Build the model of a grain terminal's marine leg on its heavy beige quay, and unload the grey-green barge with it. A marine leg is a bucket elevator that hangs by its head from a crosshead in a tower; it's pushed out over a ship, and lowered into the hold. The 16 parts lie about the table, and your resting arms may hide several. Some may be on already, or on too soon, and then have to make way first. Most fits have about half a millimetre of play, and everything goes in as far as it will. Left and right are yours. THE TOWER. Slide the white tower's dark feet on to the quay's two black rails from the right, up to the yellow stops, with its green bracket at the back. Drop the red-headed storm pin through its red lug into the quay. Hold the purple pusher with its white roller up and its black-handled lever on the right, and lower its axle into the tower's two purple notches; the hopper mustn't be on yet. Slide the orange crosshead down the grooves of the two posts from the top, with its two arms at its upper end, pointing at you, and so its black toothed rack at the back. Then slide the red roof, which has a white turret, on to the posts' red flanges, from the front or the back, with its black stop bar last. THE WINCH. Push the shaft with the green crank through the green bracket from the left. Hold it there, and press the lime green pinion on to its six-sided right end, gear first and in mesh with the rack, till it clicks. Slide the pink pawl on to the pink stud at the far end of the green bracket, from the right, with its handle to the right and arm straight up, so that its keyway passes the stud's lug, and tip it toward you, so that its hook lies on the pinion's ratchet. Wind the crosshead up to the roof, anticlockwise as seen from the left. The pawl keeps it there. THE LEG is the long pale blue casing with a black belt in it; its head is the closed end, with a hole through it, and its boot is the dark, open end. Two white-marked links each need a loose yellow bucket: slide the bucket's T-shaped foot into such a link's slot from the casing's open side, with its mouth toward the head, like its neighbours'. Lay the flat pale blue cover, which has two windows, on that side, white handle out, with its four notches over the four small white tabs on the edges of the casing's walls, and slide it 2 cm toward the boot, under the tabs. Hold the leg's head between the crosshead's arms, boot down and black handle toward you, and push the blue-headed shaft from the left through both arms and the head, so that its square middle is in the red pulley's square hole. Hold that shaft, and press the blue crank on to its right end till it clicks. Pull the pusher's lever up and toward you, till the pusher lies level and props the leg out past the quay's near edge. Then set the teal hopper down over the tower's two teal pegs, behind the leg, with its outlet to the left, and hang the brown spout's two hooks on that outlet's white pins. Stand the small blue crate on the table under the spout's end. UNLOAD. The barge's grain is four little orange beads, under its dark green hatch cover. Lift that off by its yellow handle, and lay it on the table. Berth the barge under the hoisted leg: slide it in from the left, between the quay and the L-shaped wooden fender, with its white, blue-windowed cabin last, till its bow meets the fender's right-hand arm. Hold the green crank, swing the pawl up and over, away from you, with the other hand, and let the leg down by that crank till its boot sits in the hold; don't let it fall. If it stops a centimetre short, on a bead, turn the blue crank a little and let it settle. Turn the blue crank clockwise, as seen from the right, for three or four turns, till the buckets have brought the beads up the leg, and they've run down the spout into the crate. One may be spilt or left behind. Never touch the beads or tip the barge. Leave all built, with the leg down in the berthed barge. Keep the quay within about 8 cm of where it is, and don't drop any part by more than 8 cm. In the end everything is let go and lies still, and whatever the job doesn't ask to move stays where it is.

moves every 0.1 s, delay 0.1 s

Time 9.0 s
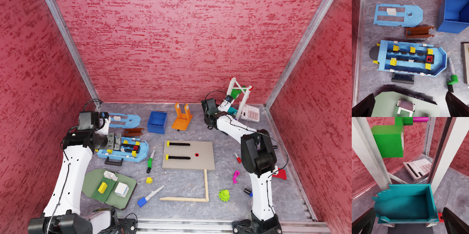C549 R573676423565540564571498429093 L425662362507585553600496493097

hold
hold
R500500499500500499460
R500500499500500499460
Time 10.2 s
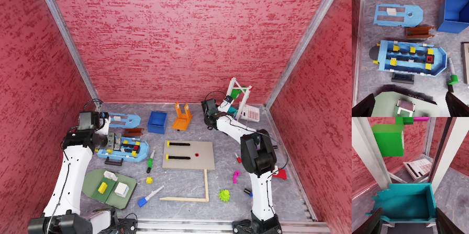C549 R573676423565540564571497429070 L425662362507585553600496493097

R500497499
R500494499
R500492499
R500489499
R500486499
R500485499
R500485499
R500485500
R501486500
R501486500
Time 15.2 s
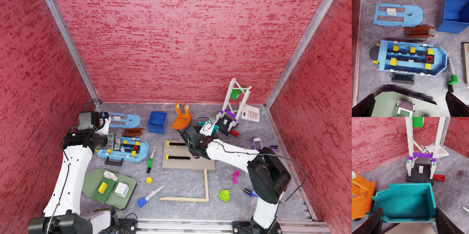C549 R542674387546539580586504449070 L425662362507585553600496493097

R483507469500494502490
R483506470500494502490
R483507468500494502490
R482510462500493501490
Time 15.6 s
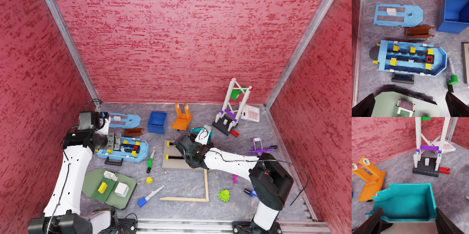C549 R534675378538539584590507456070 L425662362507585553600496493097

R486509468499494501490
R487509469499494501490
R488509467499495500490
R484511462500493500490
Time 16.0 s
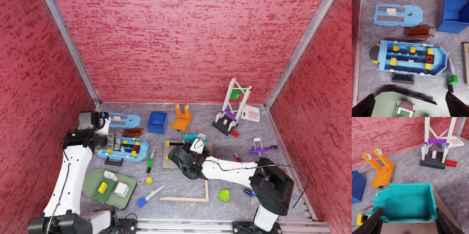C549 R527677369529539587593510464070 L425662362507585553600496493097

R488509468499494499490
R490510468499495499490
R490509468499495499490
R486511463500494499490
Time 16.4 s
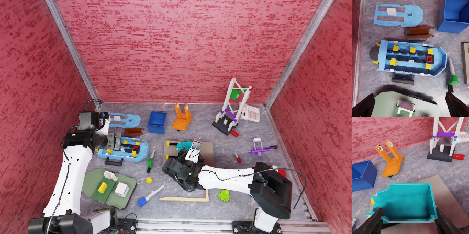C549 R519678360521538590595514472070 L425662362507585553600496493097

R491511469499495498490
R491515471498495496490
R490519472498495493490
R484523468498493491490
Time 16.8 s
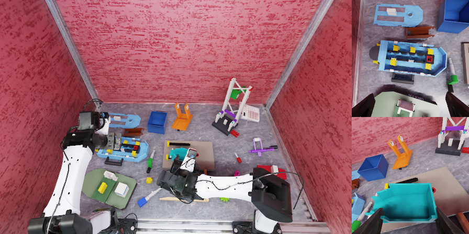C549 R512679351512537592596518480070 L425662362507585553600496493097

R487521474498494491490
R486521479498494490490
R485521483498494489490
R489519488498496489490
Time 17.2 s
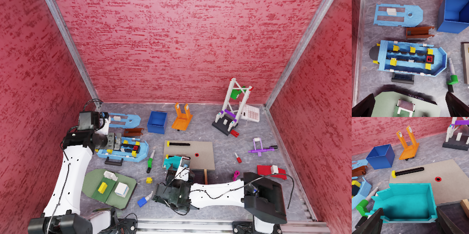C549 R506683343507538592598514487070 L425662362507585553600496493097

R490520486497495488490
R493518487497496488490
R493520488498496488490
R493523488498495488490
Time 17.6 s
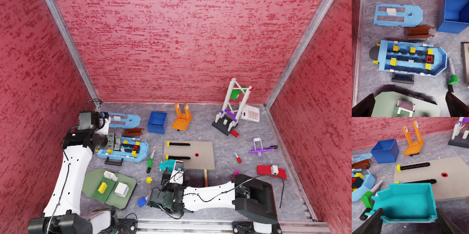C549 R499686340504538592599511491070 L425662362507585553600496493097

R499522490498496489490
R502521494498498490490
R504521496498499492490
R504522496498499492490
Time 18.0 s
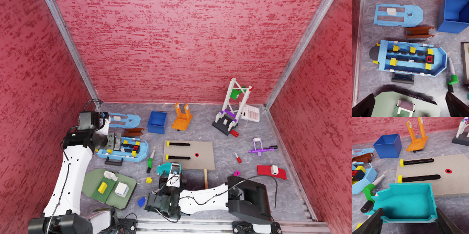C549 R497690338503538592600507494070 L425662362507585553600496493097

R505522496498499493490
R505521496498499493490
R507522495498499492490
R508524495498499492490
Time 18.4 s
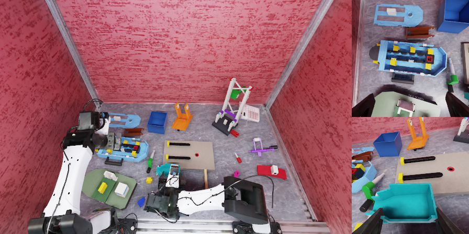C549 R496692338503538592600508494070 L425662362507585553600496493097

R509523495498499491490
R510520495498499491490
R510518495498499491490
R511517495498499491490
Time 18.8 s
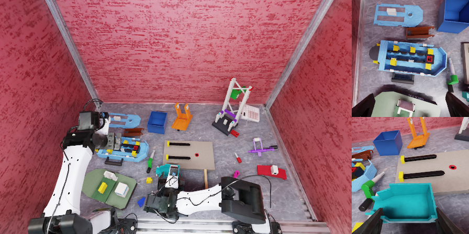C549 R495694338502538592599508494070 L425662362507585553600496493097

R511517495498499491490
R511517495498499491490
R510516495498499491490
R507510497498499494490
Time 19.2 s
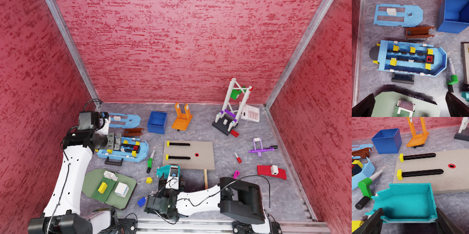C549 R496696338503539592600505494070 L425662362507585553600496493097

R504505498499499497490
R502501499
hold
R499499500
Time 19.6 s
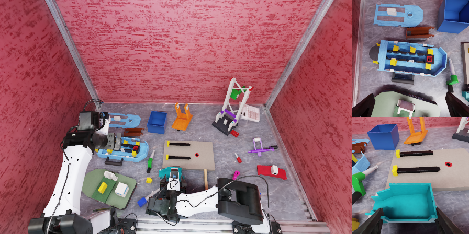C549 R498698337504539592600501495070 L425662362507585553600496493097

R498498500
R498498500
R499498500
R499498500
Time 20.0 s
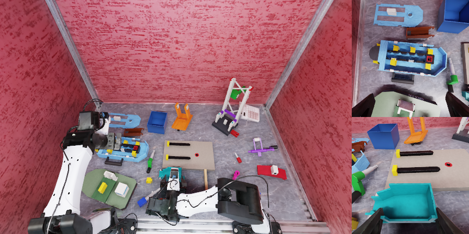C549 R498699337504539592600500495070 L425662362507585553600496493097

hold
hold
hold
hold
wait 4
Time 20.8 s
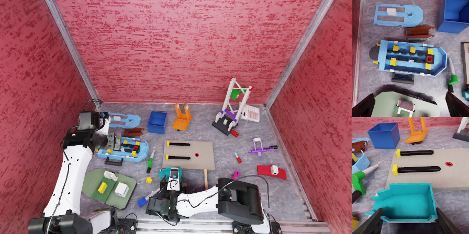C549 R498699337504540592600500496070 L425662362507585553600496493097

hold
hold
R500499500500501500522
R500499500500501500522
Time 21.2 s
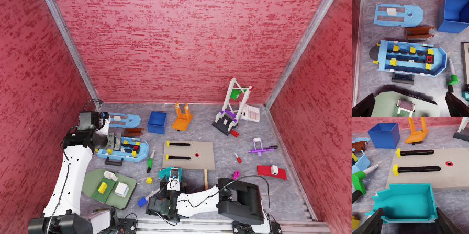C549 R498698337504540592600501496070 L425662362507585553600496493097

R500499500500501500520
hold
R498498501
R498498501
